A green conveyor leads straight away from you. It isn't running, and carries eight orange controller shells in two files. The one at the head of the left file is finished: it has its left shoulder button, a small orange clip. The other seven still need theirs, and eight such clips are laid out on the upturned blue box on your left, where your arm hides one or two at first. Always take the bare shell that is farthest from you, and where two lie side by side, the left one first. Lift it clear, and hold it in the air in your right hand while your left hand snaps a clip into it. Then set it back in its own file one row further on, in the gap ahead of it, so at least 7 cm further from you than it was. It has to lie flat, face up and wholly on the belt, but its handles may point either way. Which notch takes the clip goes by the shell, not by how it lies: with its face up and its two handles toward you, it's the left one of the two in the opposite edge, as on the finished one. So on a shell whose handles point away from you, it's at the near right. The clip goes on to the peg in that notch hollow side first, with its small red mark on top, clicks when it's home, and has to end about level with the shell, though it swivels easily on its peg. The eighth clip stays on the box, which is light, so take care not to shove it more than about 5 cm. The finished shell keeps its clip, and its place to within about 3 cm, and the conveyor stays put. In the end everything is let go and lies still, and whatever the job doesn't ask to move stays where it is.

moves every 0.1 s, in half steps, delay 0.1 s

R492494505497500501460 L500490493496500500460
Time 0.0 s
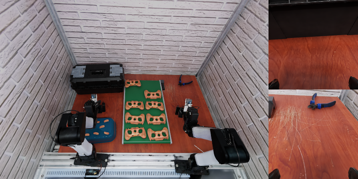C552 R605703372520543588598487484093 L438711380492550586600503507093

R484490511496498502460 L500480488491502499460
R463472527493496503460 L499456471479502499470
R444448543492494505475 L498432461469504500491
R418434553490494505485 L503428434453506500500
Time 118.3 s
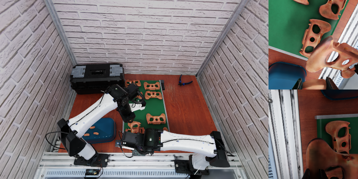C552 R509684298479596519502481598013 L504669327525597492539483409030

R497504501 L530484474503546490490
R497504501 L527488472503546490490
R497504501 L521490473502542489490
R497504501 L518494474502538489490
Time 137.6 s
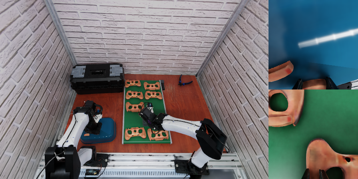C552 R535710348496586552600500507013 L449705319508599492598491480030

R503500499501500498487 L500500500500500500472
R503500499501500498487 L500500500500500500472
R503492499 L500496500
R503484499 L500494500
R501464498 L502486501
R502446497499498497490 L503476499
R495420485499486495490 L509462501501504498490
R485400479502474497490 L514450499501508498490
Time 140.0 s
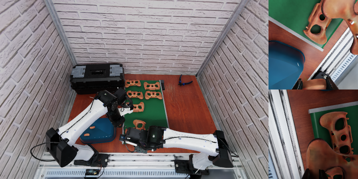C552 R513687301479596518512485598013 L488676322520598490556481420030

R493484470495476497490 L582460500507546485490
R496486479497486498490 L578462498507546485490
R497486486497492501490 L568468492505546484490
R494486487496494502490 L559472487505546484490
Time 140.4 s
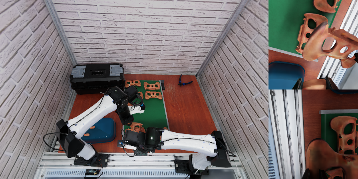C552 R512687297481597514500486599013 L503671324524596488533480408030

R494486487496496502490 L546478481504544486490
R493486489 L540482477506542487490
R492486490 L528488477505536489490
R495492492 L519492476505530489490
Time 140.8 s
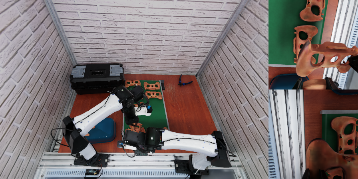C552 R512685297480597514499486599013 L509670322526595485516481403030

R498498496 L513494482503524490490
L509496485502518492490
L506494487502514492490
L506494490502510492490
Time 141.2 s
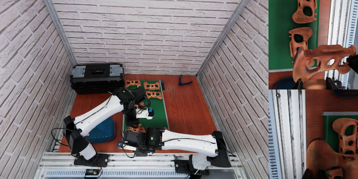C552 R511685296480597513498487599013 L510671320526595483506481402030

L505490491502506492490
L506488494502506492490
L506486494502506492490
L506486494502504492490
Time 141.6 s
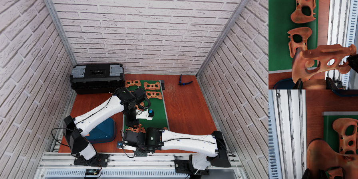C552 R511685296480597513498487599013 L510672319525595482505481402030

L504486493501504494490
L503488495503502495490
L501490498
L500494500
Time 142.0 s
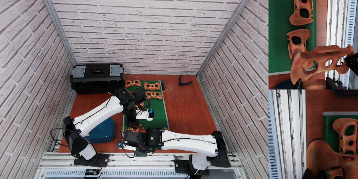C552 R511685296480597513498487599013 L511670318528595483502481402030

hold
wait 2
L511498502
L520496503
L541498506503496499490
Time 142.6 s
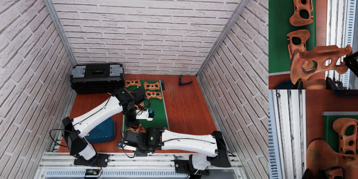C552 R511685296480597513498487599013 L511670318528594483501482402030

L558506509502494501490
L564524513502490501490
L565538516502488501490
L548544517502488497490
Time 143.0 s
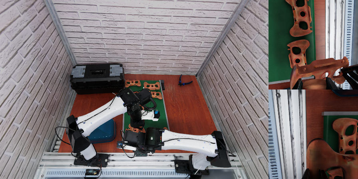C552 R511685296480597513498487599013 L519669318531594484500483401030

L535548519500490496490
L518546516499490497490
L511534513500492496490
L507520511500494496490
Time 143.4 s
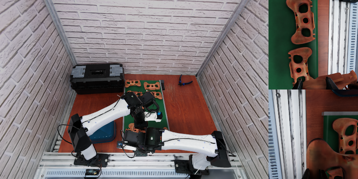C552 R511685296480597513498487599013 L524675319533593485502484401030

L505508508500494496490
L503500507500496496490
L501500505
L498504503
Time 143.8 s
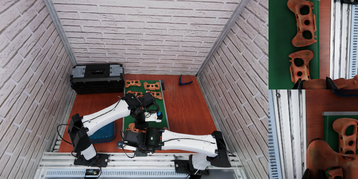C552 R511685296480597513498487599013 L525676319535592486502484401030

L498506503
L496504502
L498500503
hold
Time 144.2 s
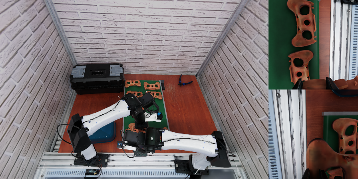C552 R511685296480597513498487599013 L524677319535592486503484401030

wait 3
L497502501
L495502501502502504490
L488504500503504507490
L482508499503504511490
L475510499503504514490
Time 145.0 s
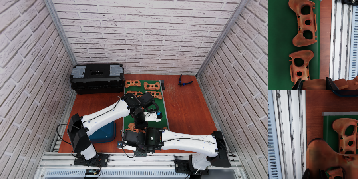C552 R511685296480597513498487599013 L524677319535593486504483401030

L468512499504504516490
L465512500505504519490
L463512499505506519490
R517500503500506496490 L454516495502504524490
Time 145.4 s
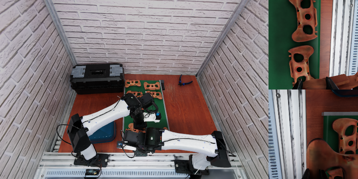C552 R511685296480597513498487599013 L521678319530594486504484401030

R530502509502510489490 L445520490498504529490
R547504512503512483490 L430524483495502535490
R566504514505516477490 L415528479490502543490
R581502517506520471490 L397530470488502551490
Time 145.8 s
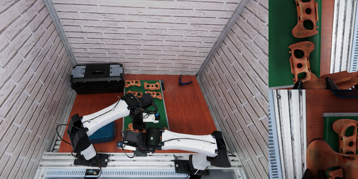C552 R511685296479597512499487599013 L520678319528595487504485401030

R601502522508524463490 L378532461483502560490
R597502521507524465490 L387530459482502557490
R597502521507524465490 L388528460483502555490
R597502521509522466490 L388528460483502555490
R597502521509522466490 L388528460483502555490
R597502521509522466490 L388528460483502555490
R597502521509522466490 L388528460483502555490
R597502521509522466490 L388528460483502555490
R597502521509522466490 L388528460483502555490
R597502521509524466490 L388528460483502555490
R597502521509522466490 L388526460483502555490
R585502519509520470490 L404524465490502548490
R571502515507516474490 L421518468497500540490
R558500512505514480490 L436516475505498531490
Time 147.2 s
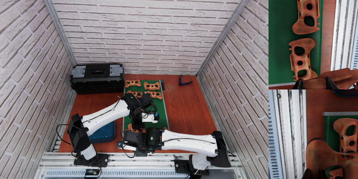C552 R511685295480597512499488599013 L518679319526596487505485401030

R548500510505510484490 L450512482510496525490
R535502507503508488490 L467510489515496518490
R524502503502504492490 L483506494517496510490
R513502501500502496490 L498504499520496503490
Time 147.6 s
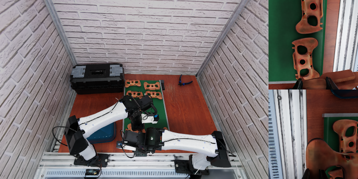C552 R510684295479597512499487599013 L518678319526596496507494400030

R501502498500498500490 L511500505522496495490
R504502498 L511500505518496497490
R504502500 L507500504512498500490
R506502501 L507500504506500501514
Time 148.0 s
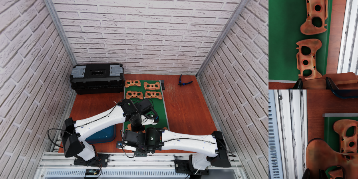C552 R511685295479597512499488599013 L518678319527596503509501400030

R505502503 L507500504504500500513
R504502500 L507500504504500500511
R506502501 L505500503
R506502501 L503500502
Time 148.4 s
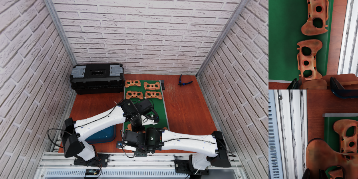C552 R511685295479597512499488599013 L518678320528596504510501400042

R505502503
R504502500 L503494502
R504502500 L503486502
R504502500 L493468508497494501500
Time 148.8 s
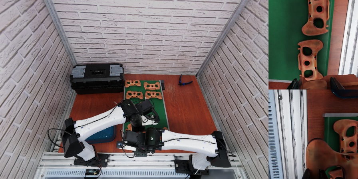C552 R511685295479597512499488599013 L519677320528596506510503401042

R504502500 L479456511492488502500
R504502500 L446460516491472504500
R504502500 L418470520487456506500
L383496515486440508500
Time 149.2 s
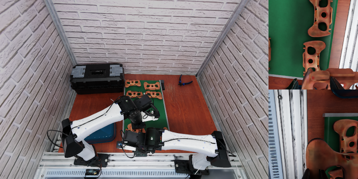C552 R511685295479597512498488599013 L515670323529595508520502402042

L364508508490432505500
R504500512502506501490 L350532500491426506500
R509502524502512504490 L351546498491422506500
R516504554502528508490 L355552501491422506500
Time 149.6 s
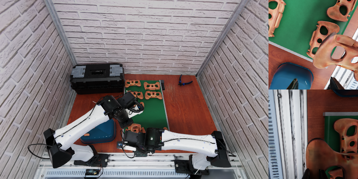C552 R512686296481597512499488599013 L494672324525596515554499416042

R521502581503542514490 L358554503492422505500
R524498611506558520490 L361554505493422503500
R525498625509568524490 L361554502495424504500
R524500634509572527490 L368554502495426504500
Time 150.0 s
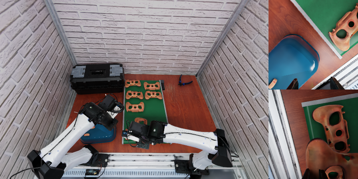C552 R518689311481597518524487596013 L470681325516596521585498447042

R524502638509574527490 L377556502495428504500
R523502640511576528490 L391562502496430502500
R521500642511576528490 L402566504496432502500
R521506642511576528490 L421562506497438501500
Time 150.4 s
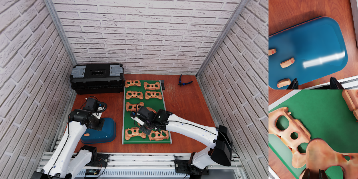C552 R525690330481594528556487582013 L453689325506597523598499481042

R520514643510576525490 L435556510499442502500
R518520640510576525490 L454542510502458501500
R515518640512578526490 L466532510502468501500
R510518630514578527490 L480518506500480500500
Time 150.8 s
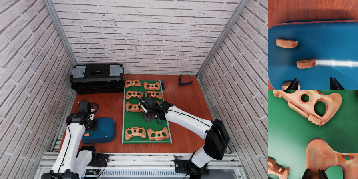C552 R533696353488592538586491550013 L443697325498597523599499511042

R506522621516578528490 L488510504499488502500
R502534597515570525490 L493510500497494501500
R500542582514562523490 L493510496
R493538561514546520490 L494510494
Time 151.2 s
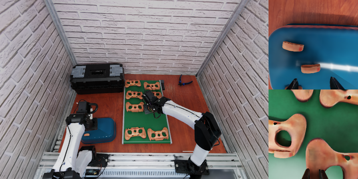C552 R537702365495590543598496521013 L442697327497597524599499515042

R490536548514534516490 L495510492
R488528535512522512490 L497508493
R490530524509516508490 L498506496
R493524519507510504490 L498504496
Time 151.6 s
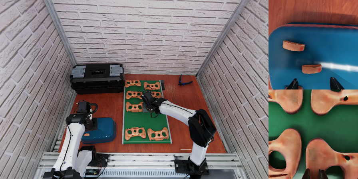C552 R535707370496588547600502506013 L442698326497597523599499516042

R493520515505508503490
R495512516505508503490
R496510514503506502490
R497510512504506500490
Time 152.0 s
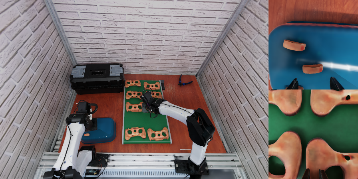C552 R535709371495588548600503505013 L441699326497597522599499516042

R498510511504506500490
R498510511504506500490
R499508509
R500506504
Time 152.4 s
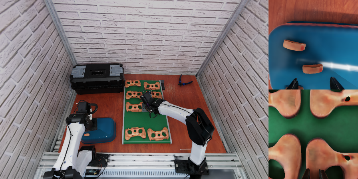C552 R535710372496587549600503503013 L441699326497597522599499516042

hold
hold
hold
hold
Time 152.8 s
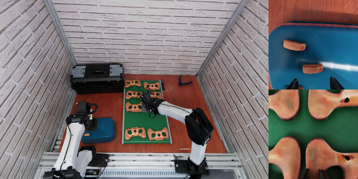C552 R535710372497586550600503502013 L441699326497597522599499516042

R501496498498498499514
R500494500498498499511
R501484498498498499511
R499476497
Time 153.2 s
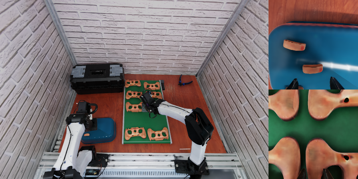C552 R535710372497586550600503501024 L441699326497597522599499516042

R497456493
R495434490
R490416470502496501505
R487404448502496501505
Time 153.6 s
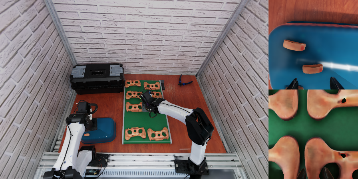C552 R536707372499587549600501501026 L441699326497597522599499516042

R479410415503494502500
R476422394503494502500
R480450375502494501500
R488474362498496496500
